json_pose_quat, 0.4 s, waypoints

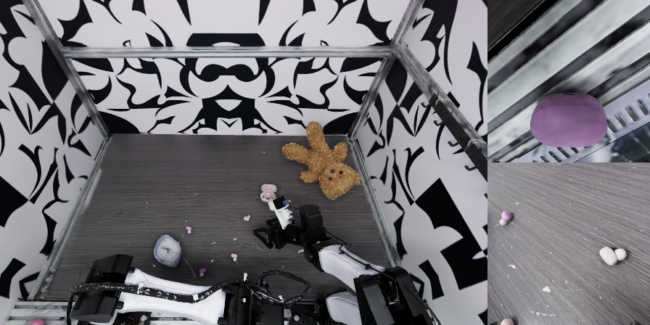R 248 -131 86, 42 77 -49, 64 -63 -44, 73. L -27 -51 77, 0 1 -100, -62 -79 0, 77. Camera -116 -61 891, 62 -1 -78, 0 -100 1
{"right": {"position": [0.248, -0.131, 0.086], "rotation": [0.365, -0.831, -0.231, -0.352], "gripper": 0.073}, "left": {"position": [-0.027, -0.051, 0.077], "rotation": [0.003, -0.945, 0.326, 0.001], "gripper": 0.077}}

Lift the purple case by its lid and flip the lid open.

{"right": {"position": [0.257, -0.131, 0.089], "rotation": [0.348, -0.825, -0.238, -0.376], "gripper": 0.074}, "left": {"rotation": [0.004, -0.944, 0.329, 0.000]}}
